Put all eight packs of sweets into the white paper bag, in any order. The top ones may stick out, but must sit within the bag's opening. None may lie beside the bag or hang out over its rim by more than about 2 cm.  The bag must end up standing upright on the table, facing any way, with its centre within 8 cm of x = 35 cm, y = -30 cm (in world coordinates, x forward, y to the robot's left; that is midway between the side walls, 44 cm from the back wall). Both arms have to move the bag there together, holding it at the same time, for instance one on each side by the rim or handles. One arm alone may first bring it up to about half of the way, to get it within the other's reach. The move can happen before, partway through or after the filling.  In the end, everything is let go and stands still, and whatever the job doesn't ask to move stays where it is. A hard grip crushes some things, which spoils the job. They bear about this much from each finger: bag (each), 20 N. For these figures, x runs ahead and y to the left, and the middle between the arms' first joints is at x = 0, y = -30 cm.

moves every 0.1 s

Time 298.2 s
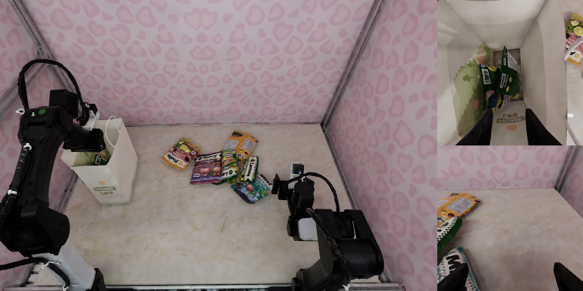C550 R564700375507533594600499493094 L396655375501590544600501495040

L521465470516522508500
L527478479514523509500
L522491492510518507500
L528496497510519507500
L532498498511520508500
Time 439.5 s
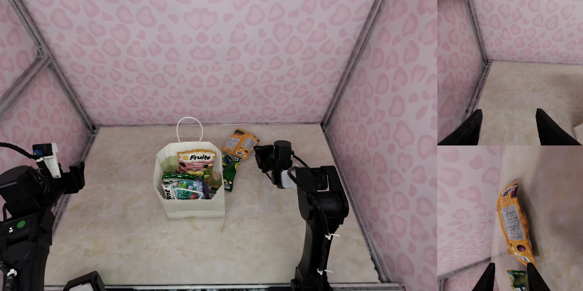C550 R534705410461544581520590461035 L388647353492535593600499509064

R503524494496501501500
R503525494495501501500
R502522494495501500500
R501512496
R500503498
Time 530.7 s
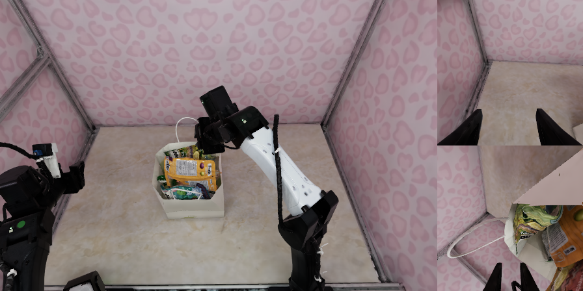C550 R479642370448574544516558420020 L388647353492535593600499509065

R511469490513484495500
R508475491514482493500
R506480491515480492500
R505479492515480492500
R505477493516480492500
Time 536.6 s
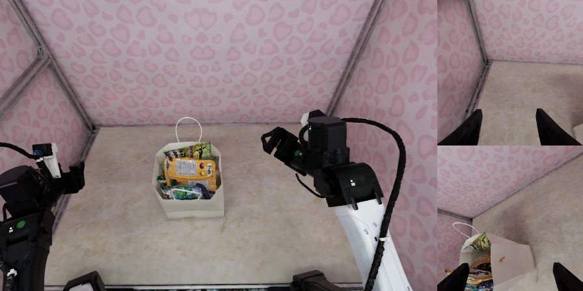C550 R535628353466553578578562492092 L388647353492535593600499509065

R501492499504500500500
R501497500
hold
hold
hold
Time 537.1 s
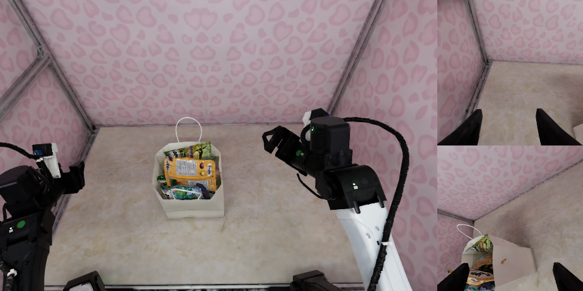C550 R535627353466551579578562494092 L388647353492535593600499509065

hold
hold
hold
hold
hold
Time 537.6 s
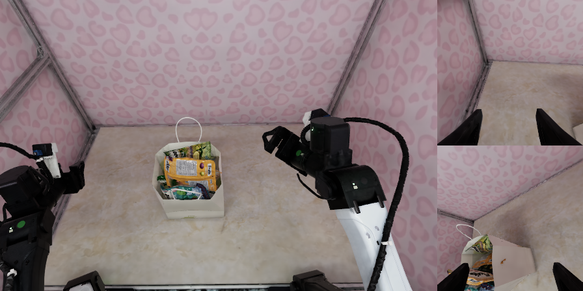C550 R535627353467551579578562493092 L388647353492535593600499509065

hold
hold
hold
hold
hold
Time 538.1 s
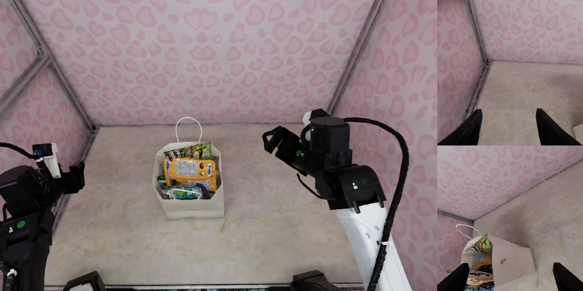C550 R535627353467551579578562493092 L388647353492535593600499509065

done
